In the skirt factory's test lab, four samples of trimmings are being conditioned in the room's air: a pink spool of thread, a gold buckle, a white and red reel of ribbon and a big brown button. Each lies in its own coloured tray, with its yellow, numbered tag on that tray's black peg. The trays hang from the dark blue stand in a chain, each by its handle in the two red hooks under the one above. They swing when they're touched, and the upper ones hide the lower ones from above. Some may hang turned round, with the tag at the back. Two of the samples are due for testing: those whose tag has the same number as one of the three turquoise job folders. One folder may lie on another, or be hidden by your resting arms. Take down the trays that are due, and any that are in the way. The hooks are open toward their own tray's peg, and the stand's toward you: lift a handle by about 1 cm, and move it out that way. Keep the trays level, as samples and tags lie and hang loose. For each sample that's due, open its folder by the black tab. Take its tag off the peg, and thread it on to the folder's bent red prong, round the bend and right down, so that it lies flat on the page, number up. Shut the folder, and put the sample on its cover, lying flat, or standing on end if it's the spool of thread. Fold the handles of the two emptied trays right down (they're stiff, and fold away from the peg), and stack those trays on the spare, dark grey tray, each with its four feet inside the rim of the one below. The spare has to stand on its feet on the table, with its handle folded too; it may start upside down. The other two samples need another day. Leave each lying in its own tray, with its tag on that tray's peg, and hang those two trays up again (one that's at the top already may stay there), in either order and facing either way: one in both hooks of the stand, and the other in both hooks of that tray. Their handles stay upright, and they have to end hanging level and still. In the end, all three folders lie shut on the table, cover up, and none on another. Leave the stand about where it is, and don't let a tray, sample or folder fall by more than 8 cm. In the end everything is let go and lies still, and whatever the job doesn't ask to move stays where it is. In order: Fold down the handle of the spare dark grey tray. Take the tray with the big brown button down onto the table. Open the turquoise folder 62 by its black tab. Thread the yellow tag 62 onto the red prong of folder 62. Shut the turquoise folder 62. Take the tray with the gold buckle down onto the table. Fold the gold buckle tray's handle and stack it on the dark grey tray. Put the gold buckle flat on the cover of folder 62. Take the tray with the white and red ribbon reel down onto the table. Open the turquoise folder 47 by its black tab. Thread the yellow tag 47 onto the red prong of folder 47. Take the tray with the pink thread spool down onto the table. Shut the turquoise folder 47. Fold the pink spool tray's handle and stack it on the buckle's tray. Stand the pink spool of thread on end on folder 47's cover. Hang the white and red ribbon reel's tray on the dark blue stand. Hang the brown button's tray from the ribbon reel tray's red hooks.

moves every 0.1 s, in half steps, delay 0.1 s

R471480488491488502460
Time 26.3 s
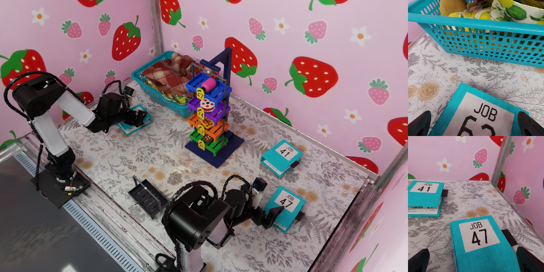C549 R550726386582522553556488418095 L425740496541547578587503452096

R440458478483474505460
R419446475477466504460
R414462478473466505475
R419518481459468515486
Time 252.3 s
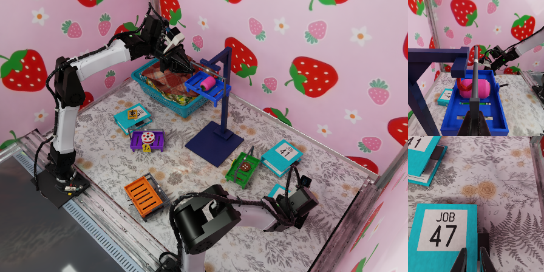C549 R569731382540570559581502442016 L486662461576510435435499424008

L481510479
L467514460
L452502443
L448496429
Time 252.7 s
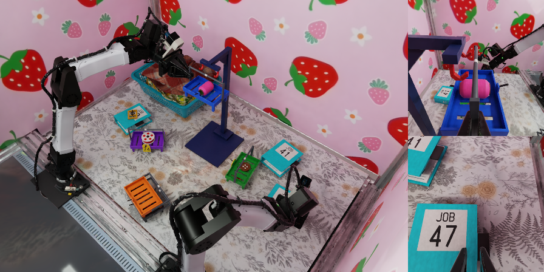C549 R569731382540570559581502442016 L483666457575510435435495424008

L449500422506498495494
L468504446504498496494
L494532460504496499494
L513556470503494500494
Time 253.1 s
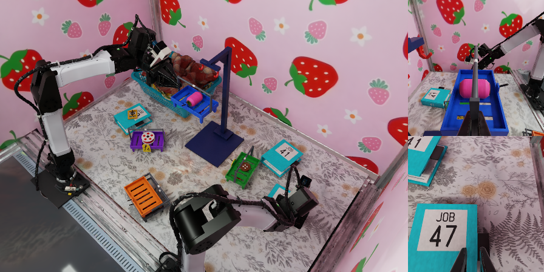C549 R569731382540570559581502442016 L476665447574509433433498426008

L519584464501492504494
L520584459501492501494
L520570459504492496494
L518560463506492492494
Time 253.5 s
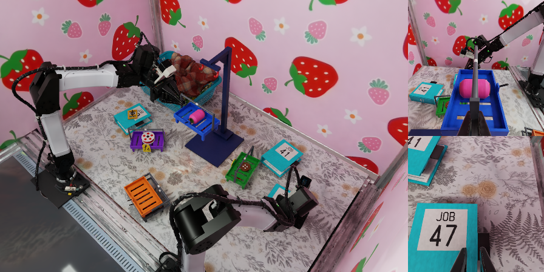C549 R569731382540570559581502442016 L478681439572511432432493427008

L518556463508492491494
L519558464508490491494
L521564463506490492494
L518546478505490493494
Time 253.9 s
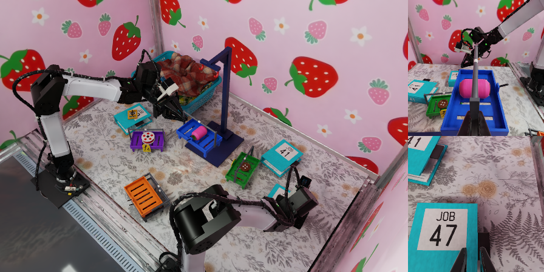C549 R569731382540570559581502442016 L479691431572510432432496427008

L521554481504490496494
L522566480503490497494
L523588469501490501494
L520574477500492503494
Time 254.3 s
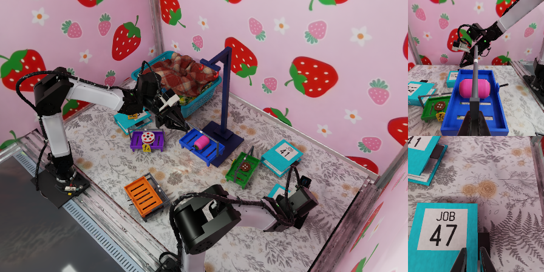C549 R569731382540570559581502442016 L481697426573509432432499427008

L521570479501490501494
L521564479503490497494
L517556483503490497494
L516566475500490500494
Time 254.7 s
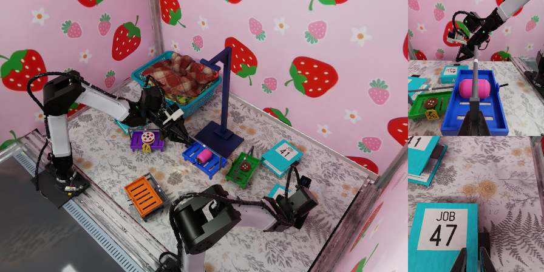C549 R569731382540570559581502442016 L483707421572510431431498427008

L515566478501490499494
L516570475501490499494
L517572474501490499494
L516566475501490499494
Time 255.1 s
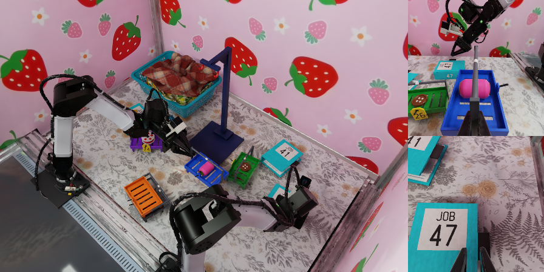C549 R569731382540570559581502442016 L485716416572511431431497428008

L514558480502490496494
L512554481502490496494
L511552482502490496494
L511550482500490497494
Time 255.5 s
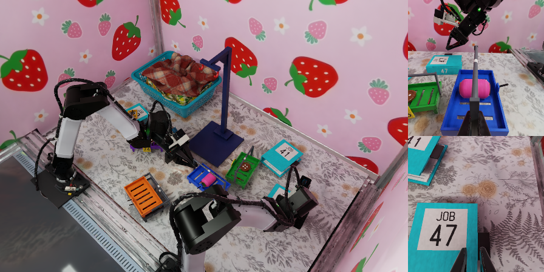C549 R569731382540570559581502442016 L487725411572511431431497428008

L509550484501490499494
L506536492501490499494
L504530496501490499494
L503526500502490496494
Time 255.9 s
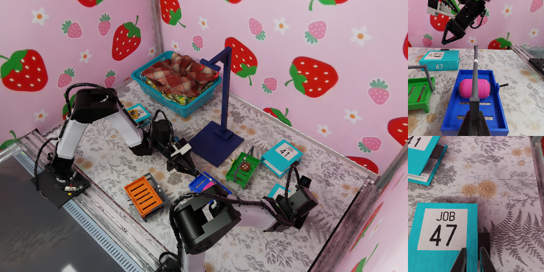C549 R569731382540570559581502442016 L488731407572511431431497428008

L504532499501490499494
L503536497500490500494
L503534497500490500494
L501530499501492499494
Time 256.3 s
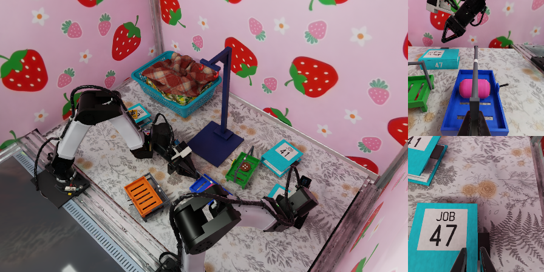C549 R569731382540570559581502442016 L488734406572511432431497427008

L501524501501492499494
L501522504501492499494
L501522504501492499494
L501524504501492499494
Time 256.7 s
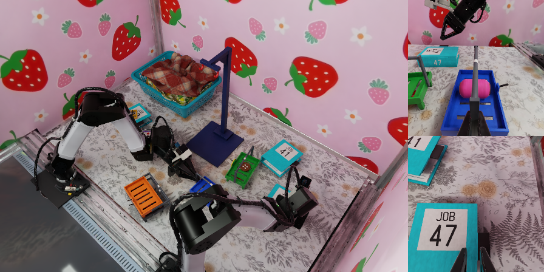C549 R569731382540570559581502442016 L488737406572510432431497427008

L501526504501492499494
L501522504501492499494
L501516504501492499494
L501514504500492500494
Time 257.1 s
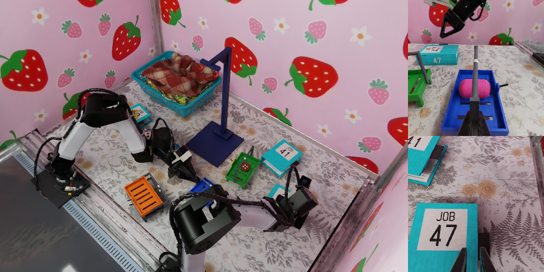C549 R569731382540570559581502442016 L488739406572510432431498427008

L501512504500492500494
L501512504501492501494
L501512504501492501494
L501512504501492501494
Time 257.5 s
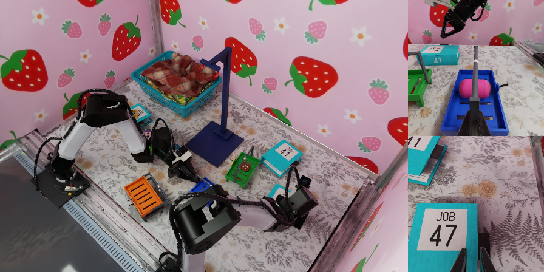C549 R569731382540570559581502442016 L489739406573510433432498426008

L499512501
L497512503
L497510503
L499510501
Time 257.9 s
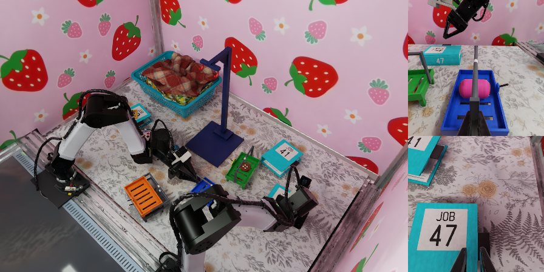C549 R569731382540570559581502442016 L489739406575509434434499425008

L499510501
L499510501
L497510500
L497510500
L497510500
L497510500
L497510500
L499508501
L499508501
L499508501
L499508501
L499508501
L499508501
L499508499
R475488493498490491516 L499508499500500503524
R449474484494478481516 L499508499500500503524
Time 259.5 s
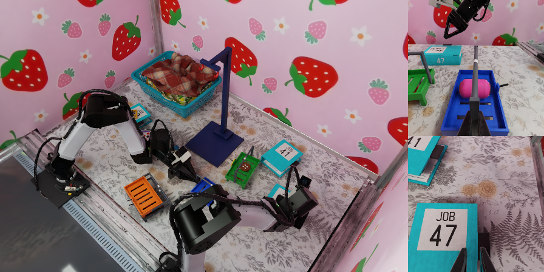C549 R569732382540570559581502442023 L489740406575510435434498425013

R450468486494478481508 L499504501499500501518
R444450491495474473500 L506480500501502492500
R435452493493470471500 L506476500501502492500
R434470495494472478500 L506476498501502492500
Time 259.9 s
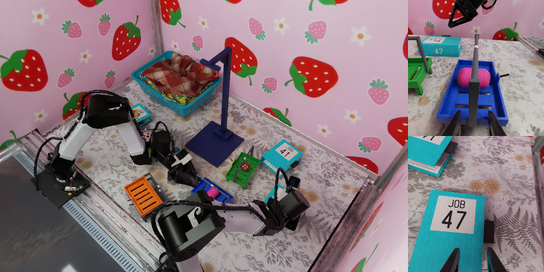C549 R560728378542568560586490450031 L488743406575514435435495424030

R428470497493470477500 L497460505501502492500
R422472500493468477500 L489442512501502492500
R425480500491472481500 L487440512501502492500
R422478502491470478500 L479428516502502490500
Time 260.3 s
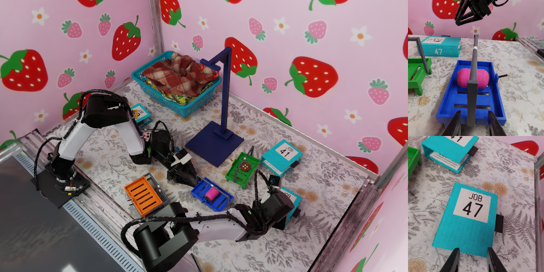C549 R550724377542565563590479461031 L487741406574513435435495425030

R419482502490470477500 L473430518501500492500
R426490498490474482500 L474444515
R425490497488474481500 L457444512502494496500
R422492497487474479500 L439448509501488499500
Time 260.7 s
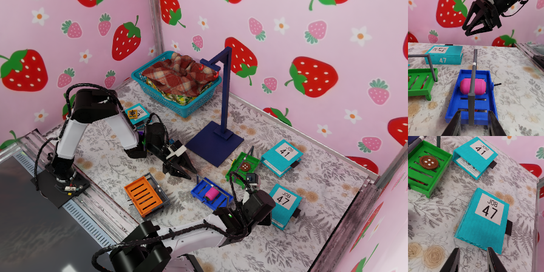C549 R537720378541561568591466477031 L483733409576512436435497424030

R429500496487478482500 L443454508501488499500
R432498496487480482500 L445450519502482496500
R436502498487480482500 L443456526502478496500
R435504499487480482500 L436462530501478499500
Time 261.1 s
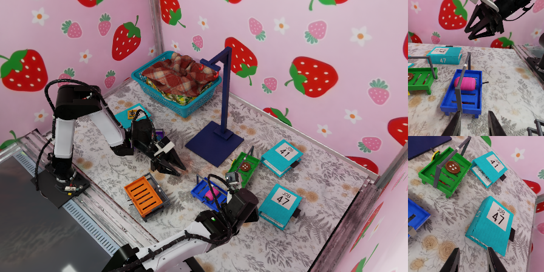C549 R525718379538559572589454491031 L471728409579513440440496420030

R438504499487482482500 L435460536501478499500
R442504498486484481500 L434462540501476499500
R442506498487484479500 L427472541501476501500
R445508498486484478500 L424478544501478501500
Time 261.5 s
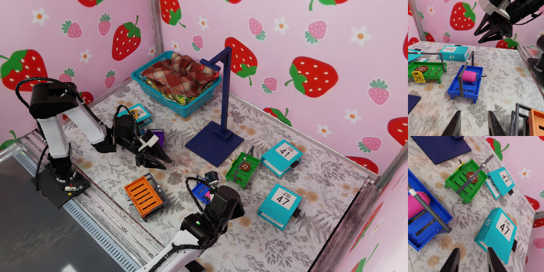C549 R515717381535557574584446503031 L461723413584514448448497415030

R451508498486484478500 L426484547501478501500
R455508500486486478500 L425490548500478503500
R462506502487486477500 L422496545501482504500
R463504503489486475500 L421500543500484506500
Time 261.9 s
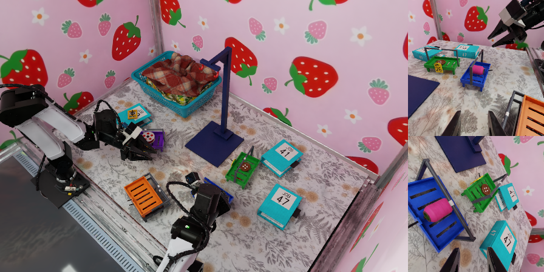C549 R503718383529557577575437518031 L448719422591513462462499408030

R467502505490488474500 L421504541500486506500
R471502507493488474500 L420514536498488510500
R478500509493490474500 L421522535496490511500
R484500512494490476500 L420528533495492512500
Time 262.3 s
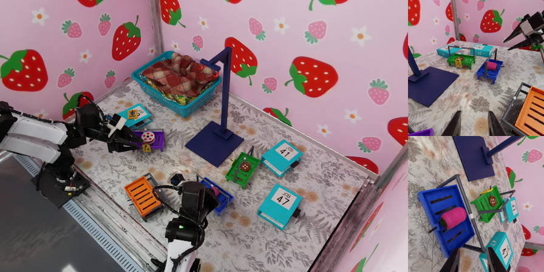C549 R496719384527557577566431529031 L437716430596512473473502404030

R485496516496488474500 L422536532491494514500
R486492520497488476500 L423538528491496514500
R487488522500486476500 L426536525489498512500
R490490525501486477500 L433526527493498507500
